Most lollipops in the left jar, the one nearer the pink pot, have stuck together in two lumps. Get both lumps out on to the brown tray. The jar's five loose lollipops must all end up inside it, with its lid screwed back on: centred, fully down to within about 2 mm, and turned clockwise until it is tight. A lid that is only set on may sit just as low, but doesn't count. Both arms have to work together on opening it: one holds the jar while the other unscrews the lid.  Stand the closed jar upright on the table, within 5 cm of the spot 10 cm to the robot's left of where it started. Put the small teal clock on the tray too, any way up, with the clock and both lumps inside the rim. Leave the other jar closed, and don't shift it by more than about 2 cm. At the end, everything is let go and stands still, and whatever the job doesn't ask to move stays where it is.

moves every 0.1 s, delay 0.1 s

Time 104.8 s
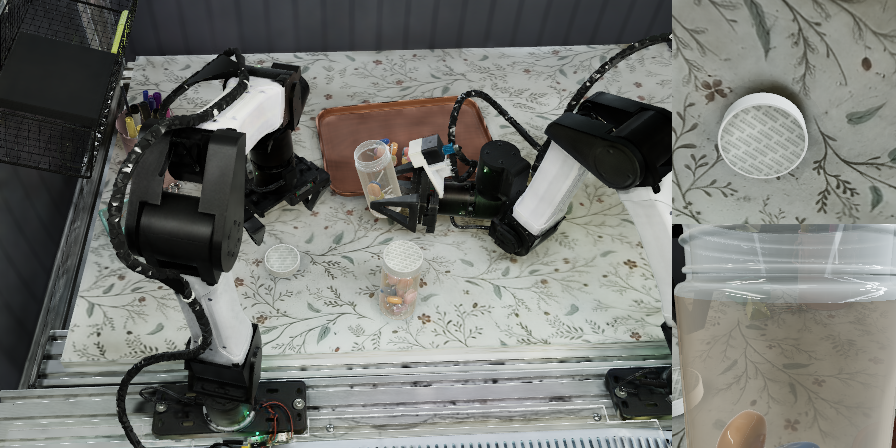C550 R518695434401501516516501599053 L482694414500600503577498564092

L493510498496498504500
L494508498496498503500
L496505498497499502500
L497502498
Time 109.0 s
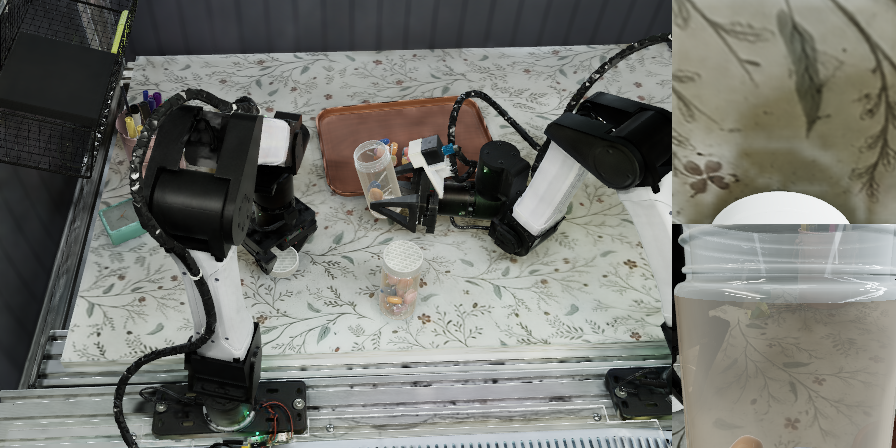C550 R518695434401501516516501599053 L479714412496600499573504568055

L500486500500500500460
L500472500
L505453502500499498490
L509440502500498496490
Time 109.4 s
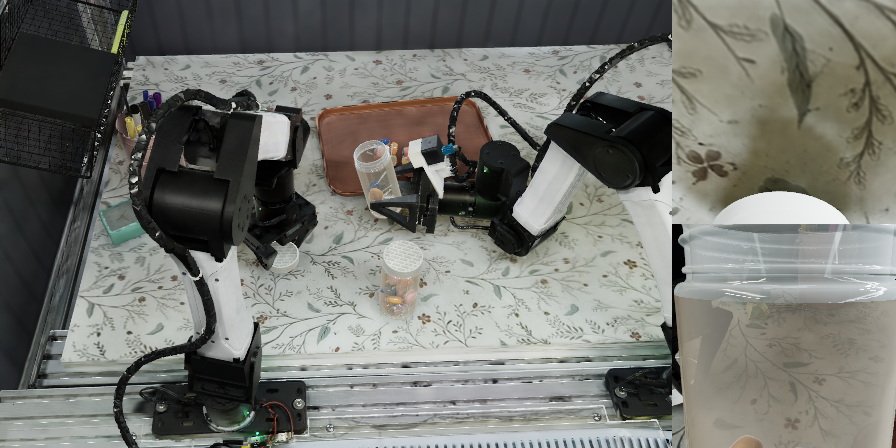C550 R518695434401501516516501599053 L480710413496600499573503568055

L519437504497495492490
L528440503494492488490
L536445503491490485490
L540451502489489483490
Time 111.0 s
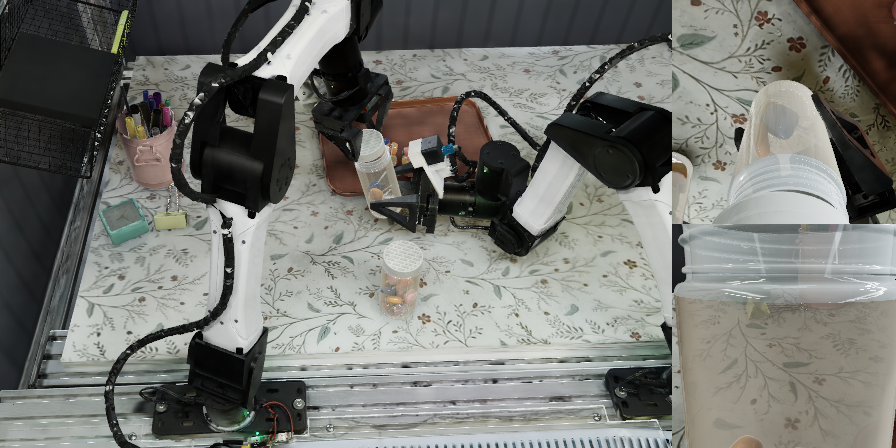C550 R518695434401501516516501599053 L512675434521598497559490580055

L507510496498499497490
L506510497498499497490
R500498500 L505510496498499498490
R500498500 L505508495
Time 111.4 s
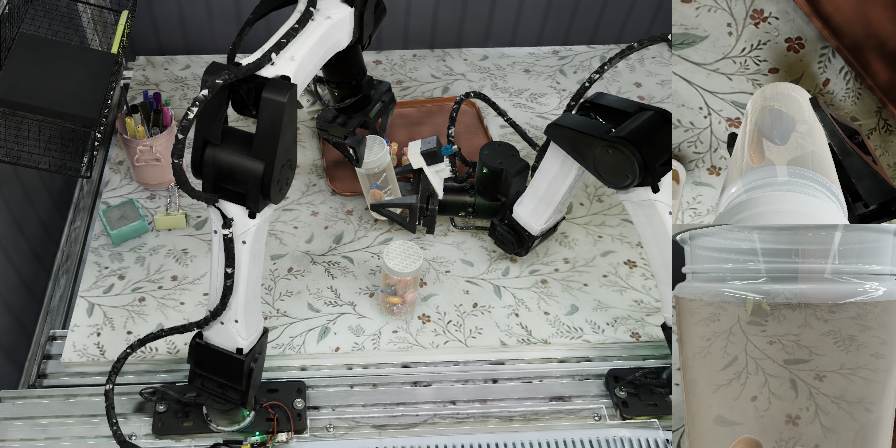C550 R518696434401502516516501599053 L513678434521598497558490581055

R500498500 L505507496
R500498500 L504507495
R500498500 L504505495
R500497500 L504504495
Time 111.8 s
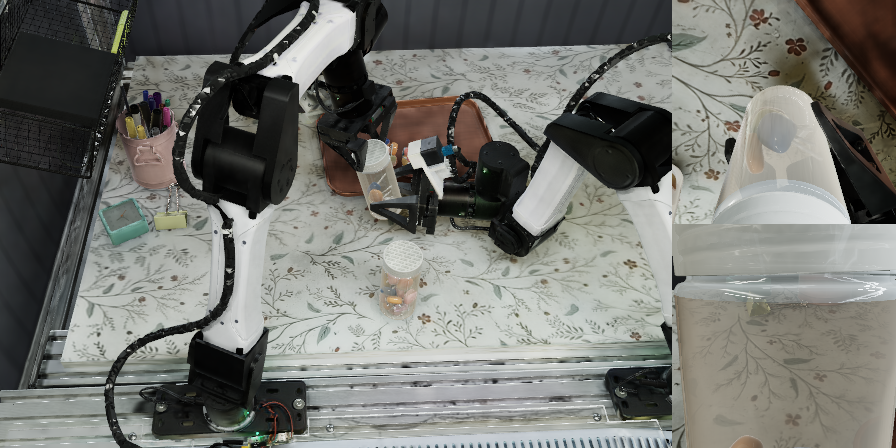C550 R518696434401502516516502599053 L513680434521598496558490581055

R500496500 L504502495
R500496500 L504502495
R500496500 L504502495
R500495500 L504502496
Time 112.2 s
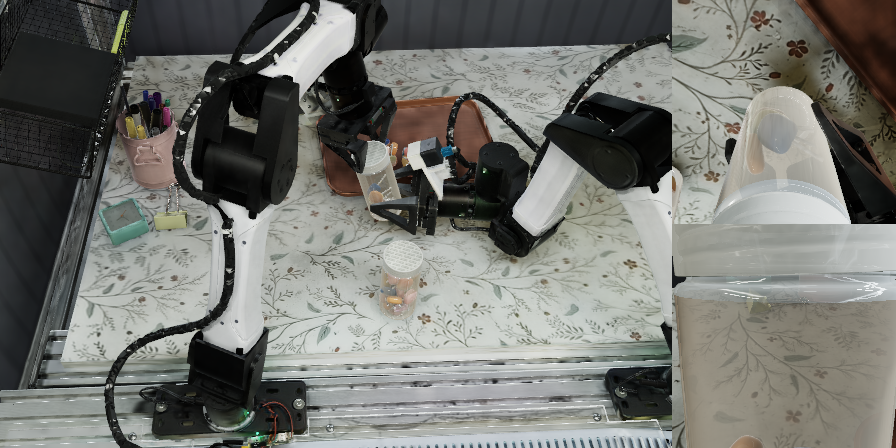C550 R518697434401503515515502599053 L513680434521598496557491581055

R500494500 L504501496
R500494500 L504500496
R500494500 L504500497
R500494501 L504500497
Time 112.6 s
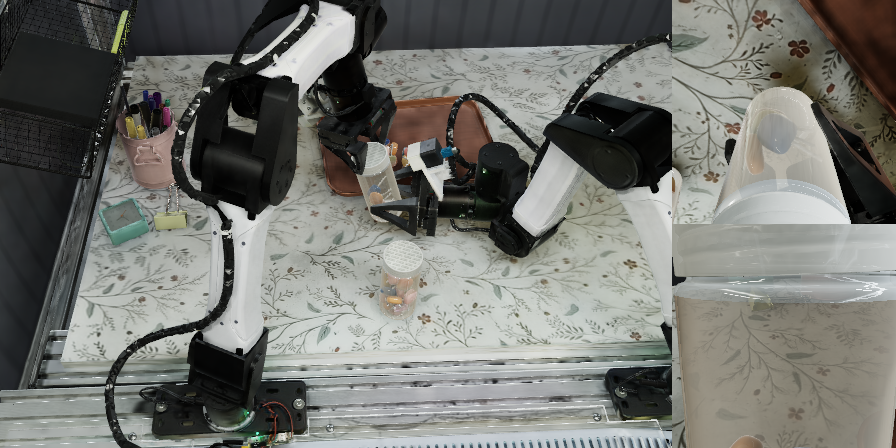C550 R518697433401503515515502599053 L513681434521598497557490582055

R500494501 L504500497
R500494501 L503500497504520498490
R500494501 L503500497509539497490
R500494501 L503500497514555497490
R500495501 L503501497516563497490
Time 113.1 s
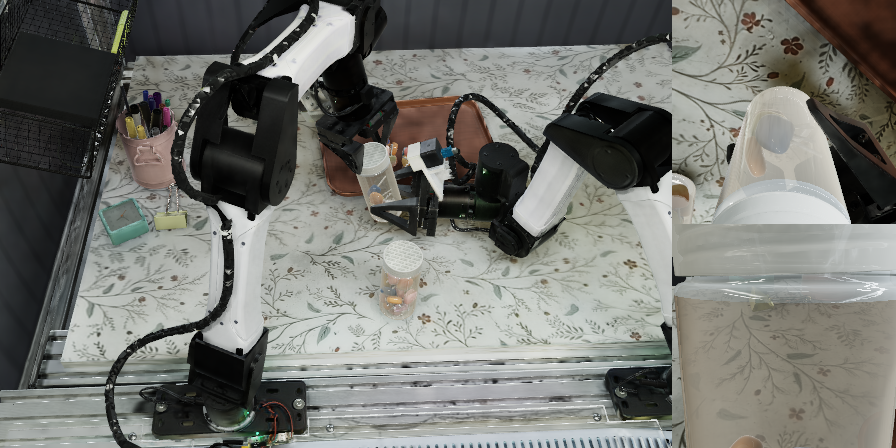C550 R518697433401503515515502599053 L514680434522598497570486570055

R499495501 L503501497517567497490
R499496502 L502502498518570498490
R499496502 L502502498518571498490
R499497502 L502504498518572498490
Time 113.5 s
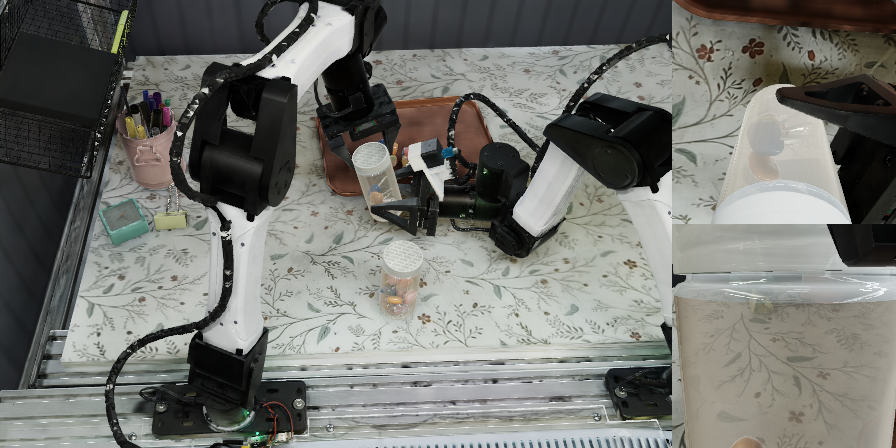C550 R518696433401502515515500599053 L515680433524597499596477515055

R499497502 L501503498519573498490
R499497502 L501503498519573498490
R499497502 L500504498519574499490
R500497502 L500504498519574499490
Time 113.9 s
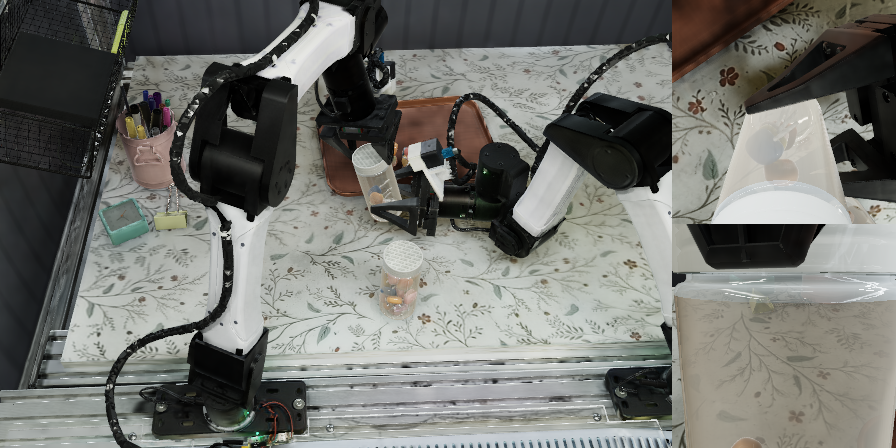C550 R518696434401502517517499599053 L516679433526597501586478454055

R499497497497497501490 L500500500500500500490
R498498490496493501490 L500500500500500500490
R497498487496491501490 L500501498
R498498494499495500490 L500501501501503500490
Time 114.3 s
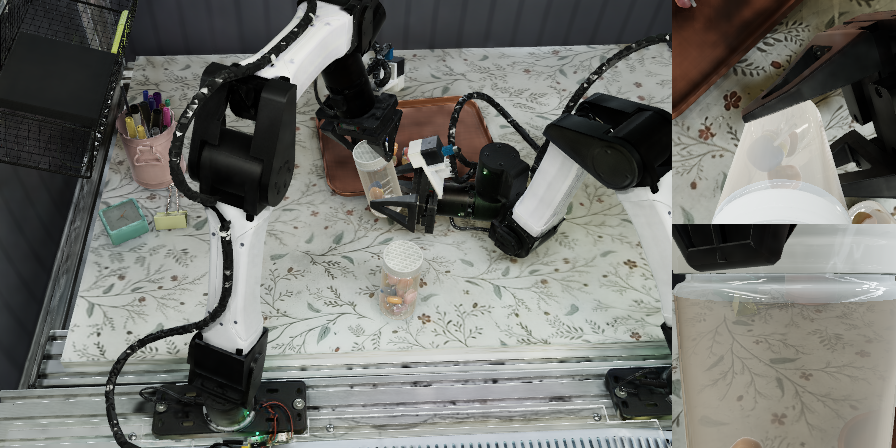C550 R518696435402502519519501598053 L516679435528596504581479445055

R499498496500497500490 L500500502502504500490
R499498497 L500501503503505500490
R499498498 L500500503503506500490
R499498498 L500500503503506500490
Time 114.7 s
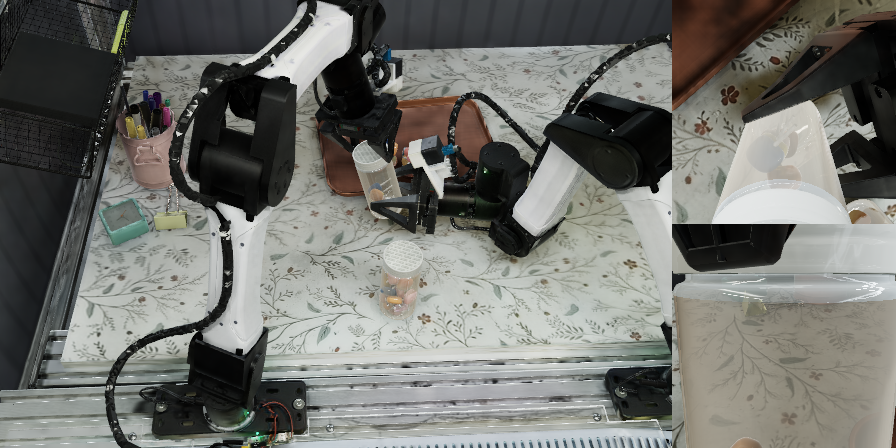C550 R518696434401502517517502599053 L516679434528596503582478447055

R499498498 L500500503503506500490
R499498498 L500500503503506500490
R499499499502499500538 L500500503503506500490
R499499499502499500538 L501500503503507500490
R500500499502500500531 L500500504503506500490
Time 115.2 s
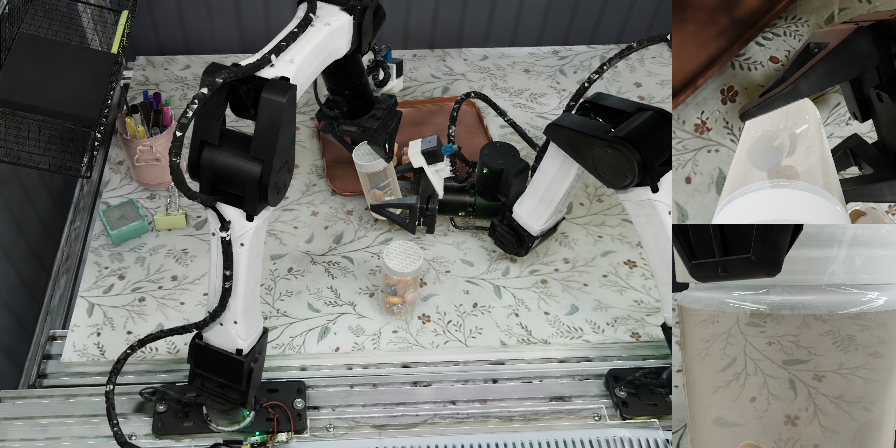C550 R518694434401500515515501599074 L516679434528596502581478445055

R503516501498503496500 L498499505
R516529500494504493500 L497499506
R527530498493504492500 L497499504501497500490
R542524497494504493500 L498499503500497500490
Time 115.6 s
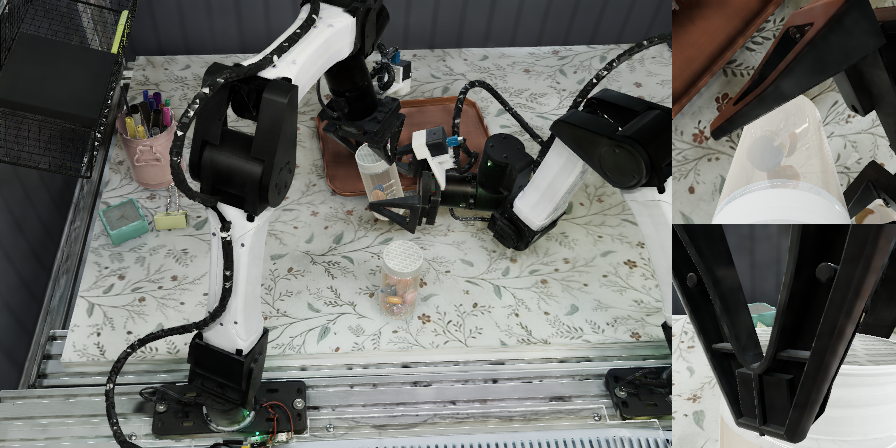C550 R518690432401496512512498599090 L517679434528596503577479439055

R552511500498505496500 L498499503
R558497500500508497500 L487497503500496501490
R557491498501509496500 L475495503500496501490
R556489495500512493500 L465494499500492502490
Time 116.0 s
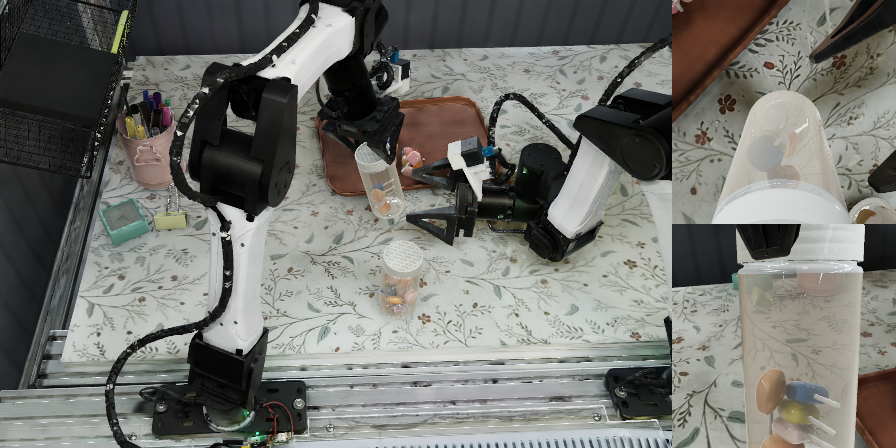C550 R534693431402502518518504598090 L516679435528596504578479441055

R556490496499515491500 L460493492499489504490
R557497496497518489500 L464492481499485506490
R558503498494520487500 L468490477500481508490
R555509499492520486500 L469491474500477509490
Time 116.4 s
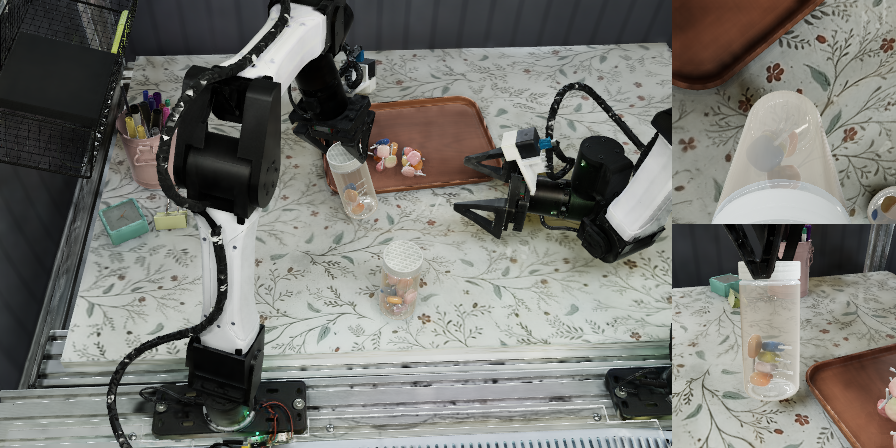C550 R552683427405505530530498595090 L506680434525597505585480451055

R553513500490520486500 L468493476499475510490
R541520500489516487500 L466495478499473510490
R532528499487513488500 L466496478499472510490
R520532500487508491500 L466497476499472511490
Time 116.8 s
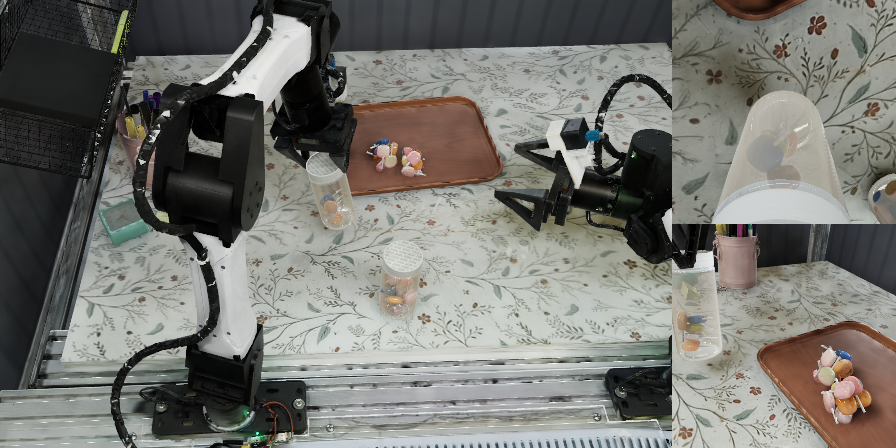C550 R566676426412510546545494589090 L498679427517598508595486471055

R513532500488506492500 L466496475499472511490
R509528500490504494500 L465497475499472511490
R507523500492504495500 L464498474498472511490
R507520501494504496500 L467502476498475511490
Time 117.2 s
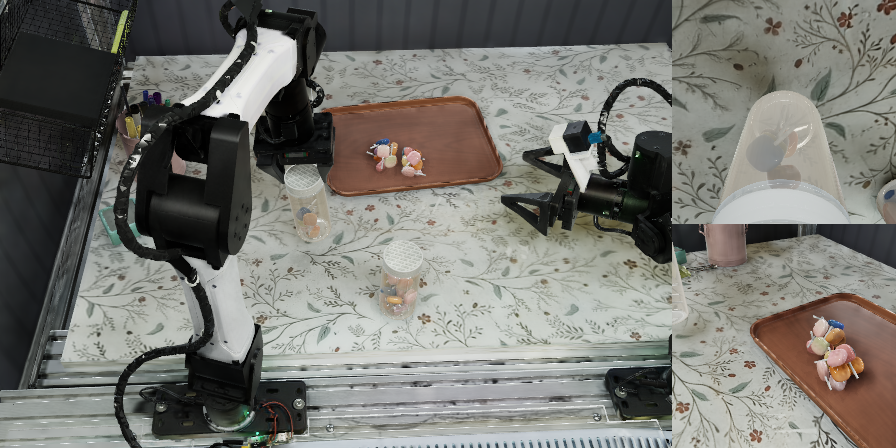C550 R569680426414516548548498588090 L488678420506599509600494500055

R507518502495504496500 L471507479498478510490
R506515502495503497500 L478515484499484508490
R504512501496502498500 L484521490500489506490
R502508500497501499500 L489521496501494505490
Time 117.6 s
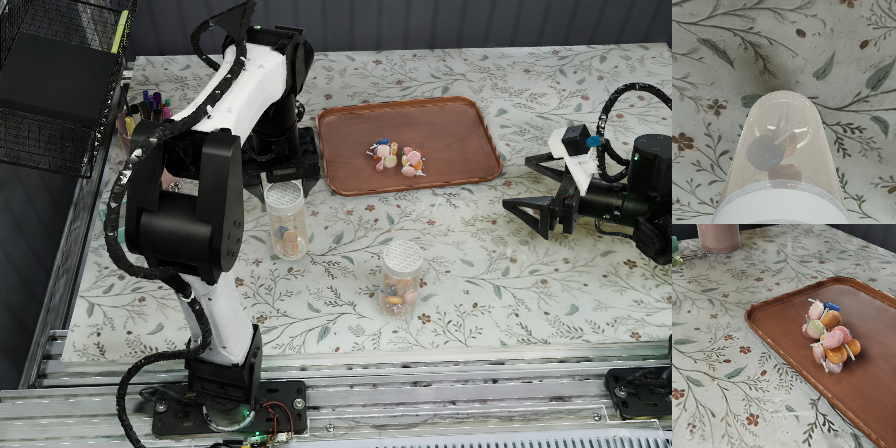C550 R570683426415520550550499586090 L483682415500600506599499515055

R501504500 L492518501503496504490
L493511503504497504490
L493507502504498503490
L493504501503498504490
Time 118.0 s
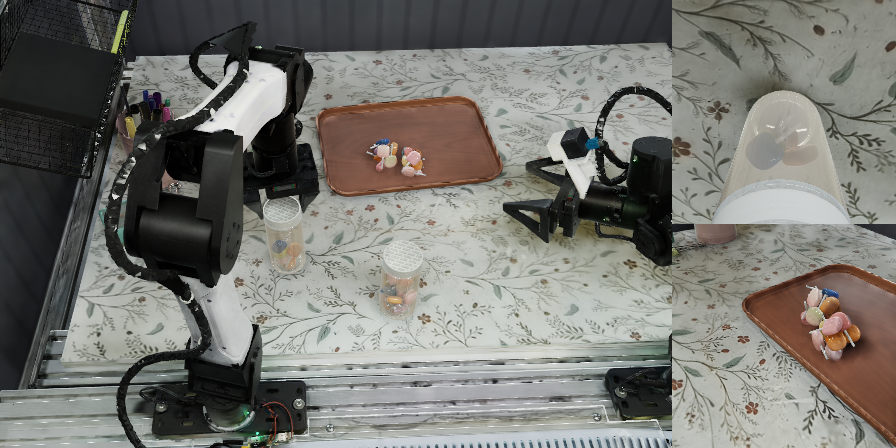C550 R571685426416522550551501586090 L482687414499600505598500518055

L493504501502498504490
L493504501501498504490
L493504501501499504490
L493504501501499504490
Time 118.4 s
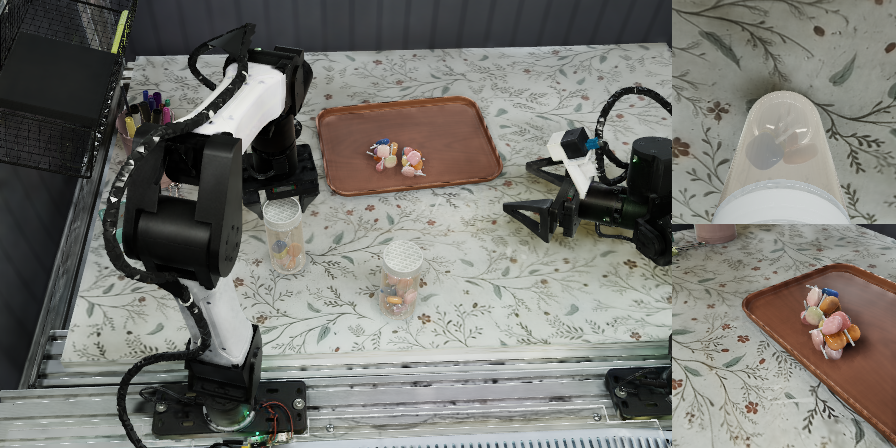C550 R571685426416522550551501586090 L482687414499600506598500519055

L493504501501499504490
L493504501501499504490
L493504501501499504490
L493504501501499504490
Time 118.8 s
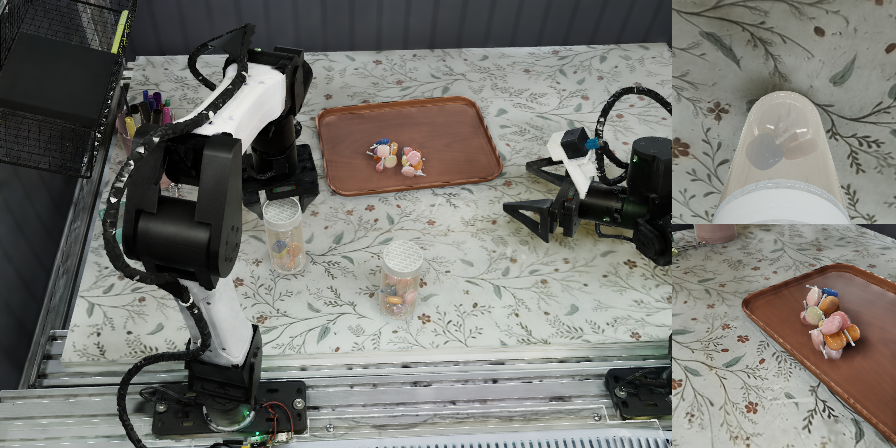C550 R571685426416522550551501586090 L482688414499600506598500519055

L493504501501499504490
L493504501501499504490
L493504501501499504490
L493504501501499504490
L493504501501500504529
L493504501501500504529
L493504501500500504524
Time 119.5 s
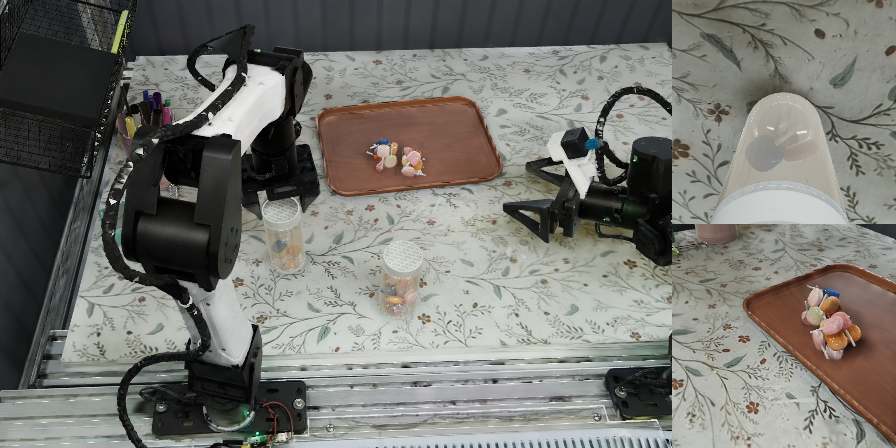C550 R571685426416522550551501586090 L482688415498600508598501519082

L495501499
L498490498
L499480497
L498472499500497501500
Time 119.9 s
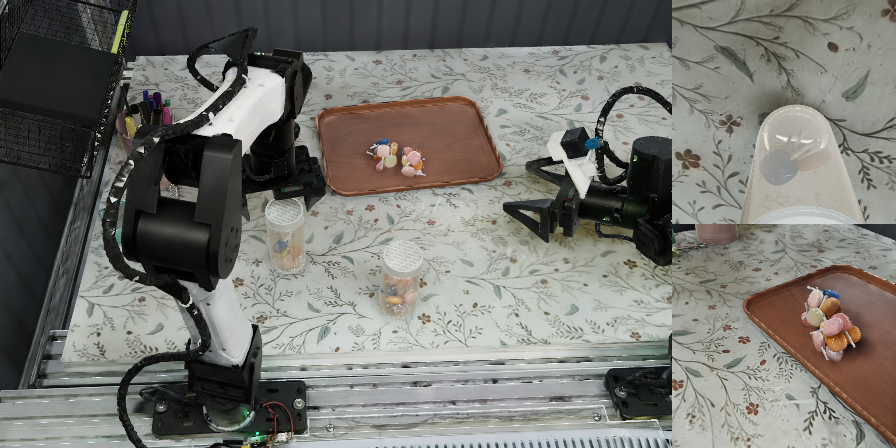C550 R570684426416522550551501586090 L480688415495600508598503520082

L496468501501495502500
L488475504502487506500
L481482507503479509500
L473492511505472512500
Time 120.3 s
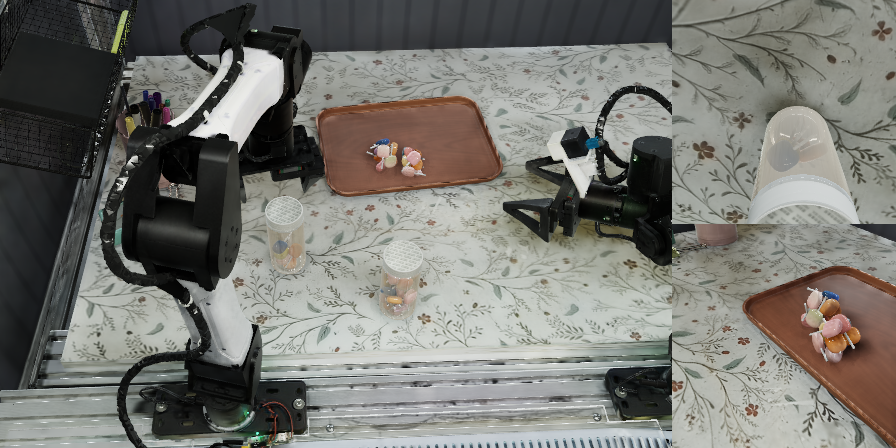C550 R570684426416521550551500586090 L479680417492599512596505526082

L468498515507467514500
L465499518509464516500
L465499522511463517500
L465498524513463517500
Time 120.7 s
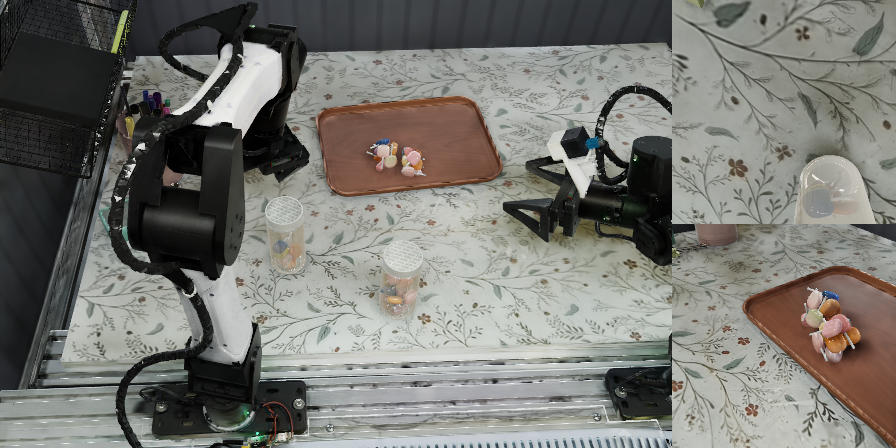C550 R570684426416521550551500586090 L469681421474596510583516554082

L464497525514462517500
L464496525515462518500
L463496524515462518500
L461500521514463519500
